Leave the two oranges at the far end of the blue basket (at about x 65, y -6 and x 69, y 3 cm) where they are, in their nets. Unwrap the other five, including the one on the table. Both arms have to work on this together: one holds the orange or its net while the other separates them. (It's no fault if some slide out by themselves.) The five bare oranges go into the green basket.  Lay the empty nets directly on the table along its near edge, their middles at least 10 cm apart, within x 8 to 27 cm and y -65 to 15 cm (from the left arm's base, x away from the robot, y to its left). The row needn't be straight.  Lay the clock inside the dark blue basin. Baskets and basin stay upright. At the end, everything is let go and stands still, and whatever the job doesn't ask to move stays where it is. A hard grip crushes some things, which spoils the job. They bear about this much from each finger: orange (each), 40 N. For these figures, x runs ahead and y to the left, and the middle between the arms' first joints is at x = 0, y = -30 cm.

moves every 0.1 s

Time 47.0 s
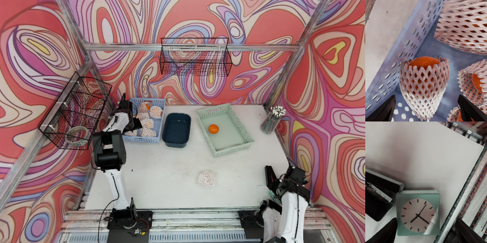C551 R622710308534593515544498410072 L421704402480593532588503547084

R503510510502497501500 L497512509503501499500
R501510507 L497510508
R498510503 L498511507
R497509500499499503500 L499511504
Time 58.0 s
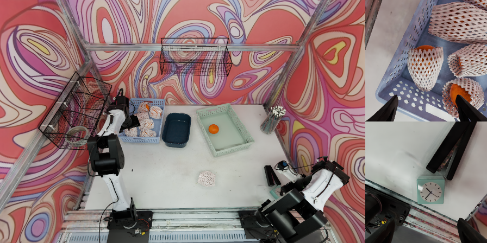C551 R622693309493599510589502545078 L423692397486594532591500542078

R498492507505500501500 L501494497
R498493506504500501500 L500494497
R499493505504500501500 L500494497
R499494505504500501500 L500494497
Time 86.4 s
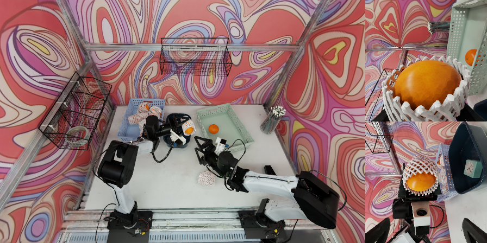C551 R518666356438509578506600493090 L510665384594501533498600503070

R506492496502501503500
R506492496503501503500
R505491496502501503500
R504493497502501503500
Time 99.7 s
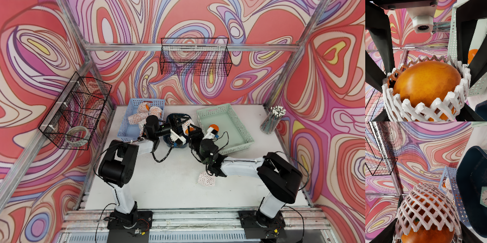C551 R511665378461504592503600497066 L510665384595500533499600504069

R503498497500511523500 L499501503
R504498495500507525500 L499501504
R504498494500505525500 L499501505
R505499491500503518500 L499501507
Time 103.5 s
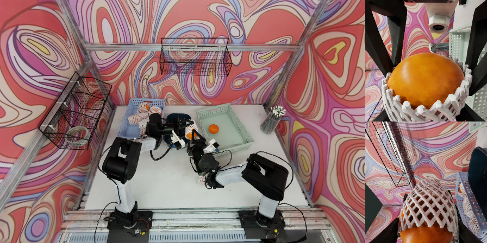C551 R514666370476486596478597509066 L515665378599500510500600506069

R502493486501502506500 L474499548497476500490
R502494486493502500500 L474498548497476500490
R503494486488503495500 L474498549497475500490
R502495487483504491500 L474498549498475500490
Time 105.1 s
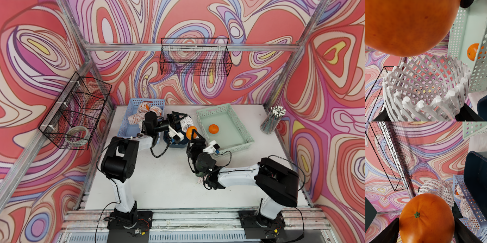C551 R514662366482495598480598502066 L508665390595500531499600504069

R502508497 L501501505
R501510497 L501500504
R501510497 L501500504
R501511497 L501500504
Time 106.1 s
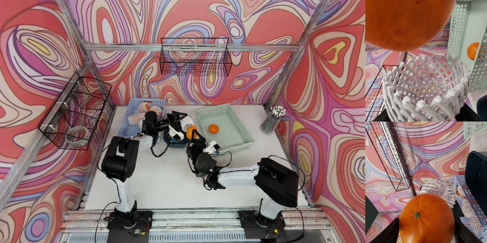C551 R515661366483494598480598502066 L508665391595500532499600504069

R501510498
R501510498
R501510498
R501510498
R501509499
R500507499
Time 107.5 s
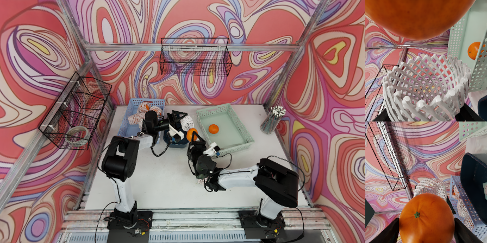C551 R515665364482496598484599501066 L508664392595500532499600504068

R517504505498502486500 L498502505
R522502511497503481500 L498502503
R529503523494503471500 L499504498495500500490
R536509533491503462500 L499505494491499500490
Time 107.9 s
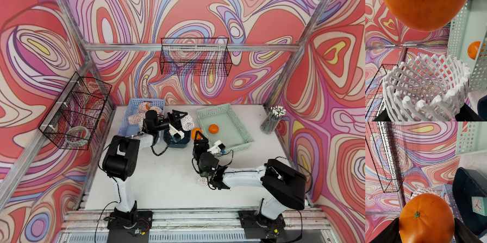C551 R523666368487503599503600497066 L508665392595501532499600502068

R540516539486501455500 L498507488485498500490
R540518542482499451500 L497508483481497500490
R539517543478496451500 L496508472473496500490
R540518543475494451500 L498507465467495500490
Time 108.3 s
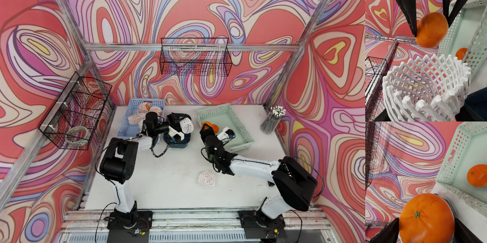C551 R537671383497524597545587480066 L507669389593509535499598480068

R542521542470492453500 L498511458459493501490
R544525542467490454500 L498517455454491502490
R543531540463489458500 L496524453450488505490
R543537536460488461500 L495530451448486508490
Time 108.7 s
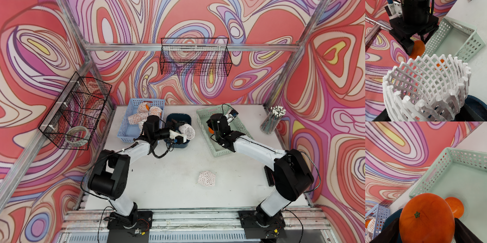C551 R551673400508549587576553463066 L508671377590525536500582443068

R540535529460487468500 L494533449447484511490
R537531524462488474500 L492536447447482514490
R533528517465488480500 L490539445449479517490
R530526512467489483500 L489537444451477520490
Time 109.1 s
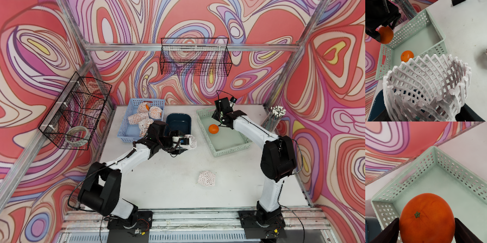C551 R562680412516572568589520458066 L508680361579554530503544410068

R525526506470490487500 L488531444456475524490
R521524503472492490500 L486527445460474526490
R521534506479494494500 L483527444465471530490
R523544510485497496500 L481529443469470533490
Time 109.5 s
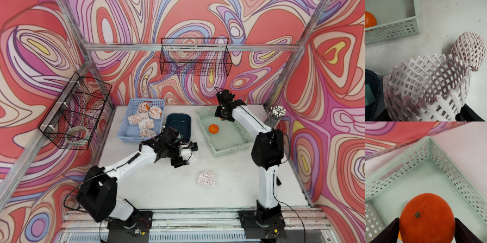C551 R567687417518583552593503463066 L508689345555582518517510402068

R521553510490499498500 L480526450475470535490
R516554512494500499500 L479525458481471535490
R509548512 L478528468487475529490
R506541513 L478529471492481523490
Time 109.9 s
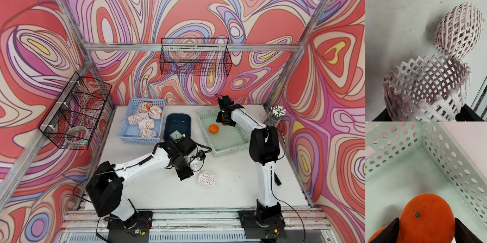C551 R572703418520587545593497464066 L507696332524596510537501407068

R505528513 L481530480496487514490
R506520513503501501500 L485535487498492509490
R506511510 L488538493499495505490
R506508506 L495536498500498502490
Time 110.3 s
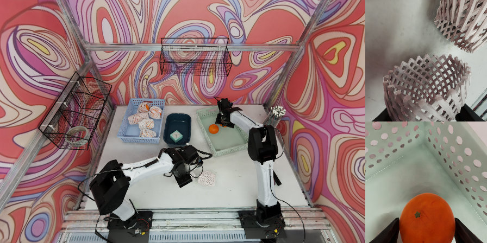C551 R572708421519586547593499465066 L502706327513599508545502411068

R506507504 L500527500
R506508502 L502520501
R506507502 L502512501
R506507502 L500507500
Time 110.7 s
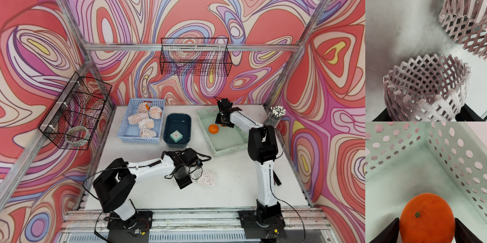C551 R572708421519586548594499465066 L503711328513599509546502411068

R506507501 L499505498
R506507501 L497505497
R506507501 L496505496
R506507501 L496505496
R506507501 L496505496
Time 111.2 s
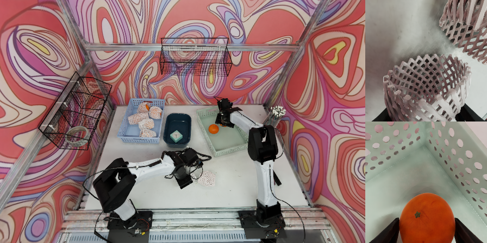C551 R572708421519586548593499464066 L504711328514598510546502411068

R506507501 L496505496
R505506501 L496505496
R502504500 L496505496
L496504496
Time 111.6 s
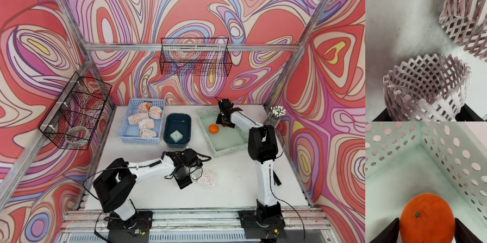C551 R573709422520586547593499463066 L503712327514599510546502411068

L498502498
L499501499
hold
hold
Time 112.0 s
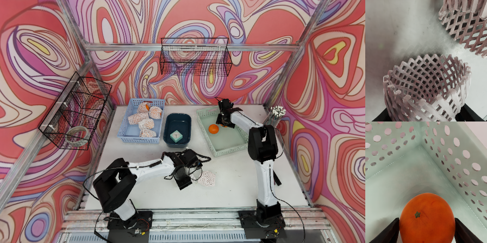C551 R573709422520586547593499463066 L503712327513599509545502411068

hold
hold
R500501500499500500516 L500499500500500500516
R500501500499500500516 L500499500500500500516
R500501500499500500511 L500499500500500500512
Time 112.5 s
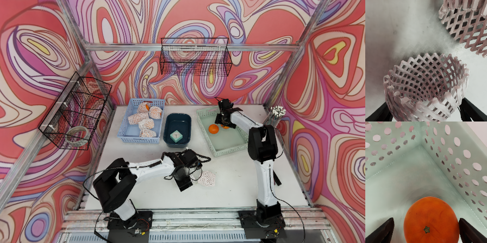C551 R573710422520586547593499463081 L503713327513599509545502411083

hold
hold
hold
hold
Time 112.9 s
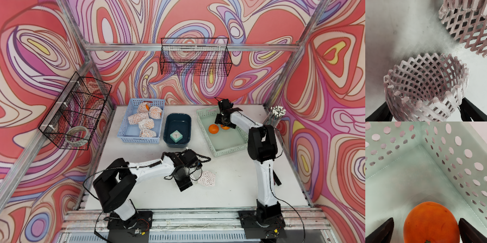C551 R573710422520586547593499464081 L503713327513599509545502411083

hold
R499495497 L498494500
R498491495 L496488500
R495478490 L491473501
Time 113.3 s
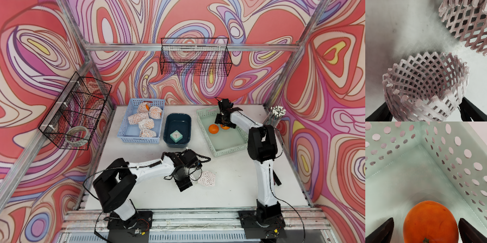C551 R573710421520587546593498463081 L502712326512599508545502411083

R492465487 L486458502
R487447480 L480447509
R481431474503500501500 L473445514
R475427470506489505500 L463458525501499499500
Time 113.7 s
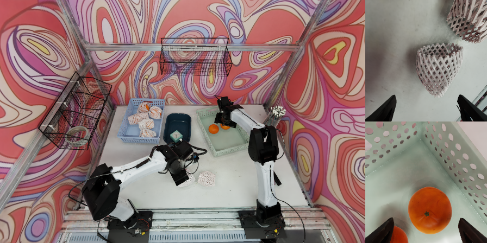C551 R570701417519588544593498464081 L497698331515598513547504412083

R475433467507478509500 L458469533501499498500
R476448463508467511500 L453480545502499497500
R470459464510459512500 L455484555503501494500
R466464468515454512500 L457486563505502492500
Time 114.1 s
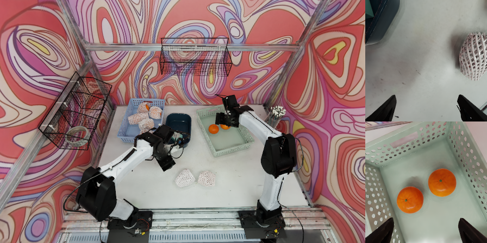C551 R563687404496587550599510492081 L479692347515598516555506417083

R463462470520451512500 L459489567505503492500
R461458471525451512505 L461492569506504492500
R460455472529450512505 L462490572507504491500
R460454472532451510505 L462489574508504490500
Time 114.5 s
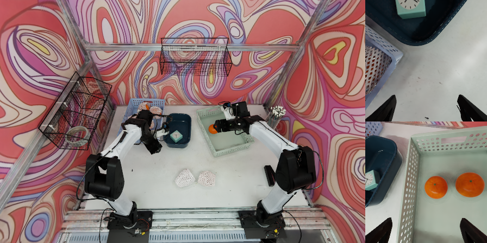C551 R555680393463576553591519536086 L463690369518596520559506419083

R461454470535452510500 L461488574509503490500
R462455468537454509500 L462489572508502490500
R463455467539455508500 L462490569507502490500
R465455467540458508500 L467491561506502490500
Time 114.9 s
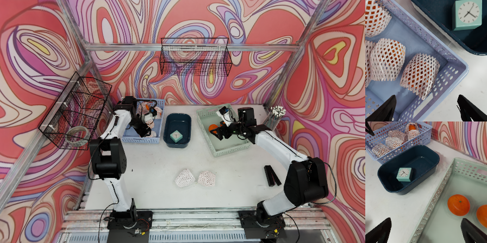C551 R545672384435557550566510574087 L448688394523593529562509422083

R467456467540460508500 L470493552504501491500
R472460469538465507500 L478495537502502492500
R475463471536469507500 L484496529501502492500
R480468474530475506500 L491498517500502493500
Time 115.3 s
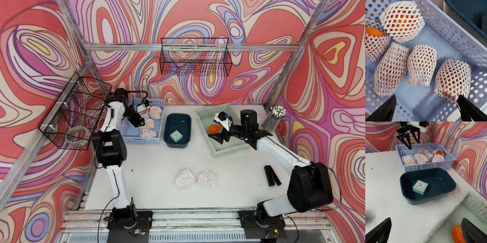C551 R538665377418539542541489591087 L439686409526590534563511423083

R484473477525479505500 L495499511500502493500
R488476480521484504500 L497500507499501494500
R490480481518486504500 L496499508500501494500
R493484483513490503500 L497501506500501495500
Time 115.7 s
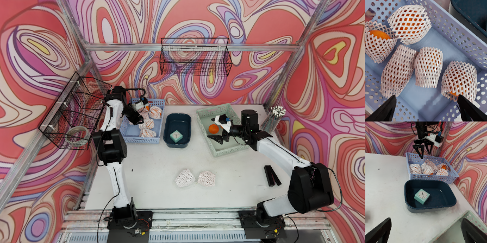C551 R536661374412531536529475592087 L437685412528590534563510423083

R494487485510493503500 L498502502499501495500
R496489487508495502500 L501502500499501495500
R497490488506496502500 L501501501500501495500
R497490489505496502500 L501501502500501496500
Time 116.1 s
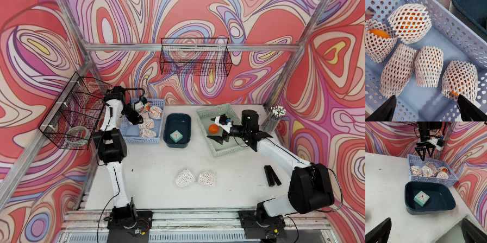C551 R535660374411529535527473592087 L436686412528590534563509423083

R497490489505496502500 L501501502500501496500
R497491489505496502500 L501501502500501496500
R497491489505496502500 L501501502500501496500
R497491489505496502500 L501501502500501496500
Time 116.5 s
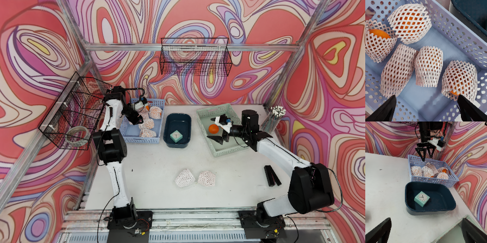C551 R535660373411529535527472592087 L436685412528590533563509423083

R497491489505497502500 L501501502500501496500
R497491490505497502500 L501501502500501496500
R497491490504497502500 L501501502500501496500
R497492489504497501500 L501502502500501496500
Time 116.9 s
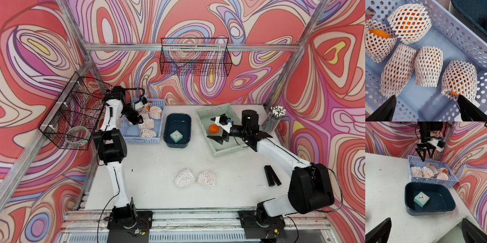C551 R535660373411528535527472592087 L436685412528590533563509423083

R497492489504497501500 L501502502501501496500
R497492489504497501500 L501502502501501496500
R497492489504497501500 L501502502501501496500
R497492489504497501500 L501502503501501496500
R497492489504497502500 L501502503501501496500
R497492489504497502500 L500502502500501496500
R497492489504497501500 L500502502500501497500
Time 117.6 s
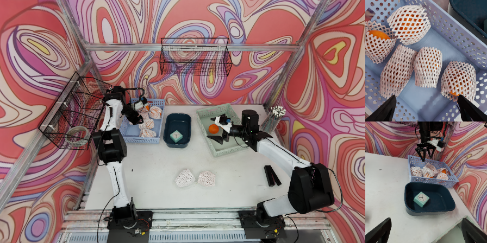C551 R535660373411528535527471592087 L437685412530589533563508423083

R497492489504497501500 L500502502
R497492489504497501500 L500502502
R497492489503497502500 L500501502
R497492489503497502500 L500501502
R497492489503497501500 L500501502
R497492489504497501500 L500503503500501498500
R497492489504497501500 L501506503499502499500
R497492489503497502500 L502514505498504503495
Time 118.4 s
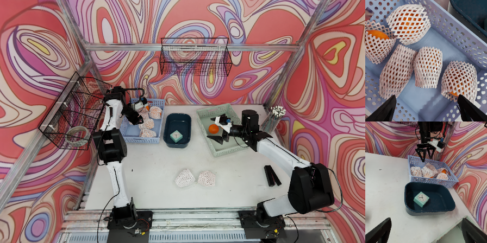C551 R535660373411528535527471592087 L437686412530590533562508422082

R497492489503497502500 L504520506497507506495
R497492489503497501500 L504526506497508510500
R497492489504497501500 L506529506497510512500
R497492489504497501500 L507532507497508510500
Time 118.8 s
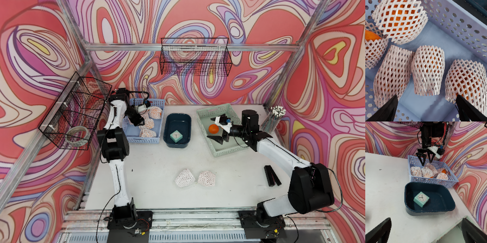C551 R535660373411528535527471592087 L438693413525593528556510417079

R497492489503497502500 L505532508497506507500
R497492489503497502500 L502529509498503504500
R497492489503497501500 L501524509499501503500
R497492489503497501500 L501518509
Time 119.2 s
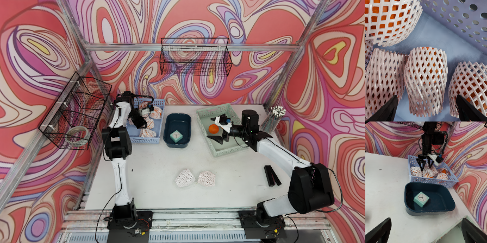C551 R535660373411528535527471592087 L439702415522595524552509415079

R497492489503497501500 L503516508500501501500
R497492489503497502500 L504517506
R497492489503497502500 L503519505
R497492489504497501500 L503515505
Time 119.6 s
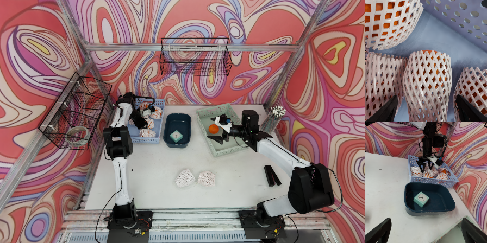C551 R535660373411528535527471592087 L440705416522595523552509415079

R497492489504497501500 L503512505
R497492489503497501500 L503511505
R497492489503497502500 L503513504
R497492489503497502500 L503513502
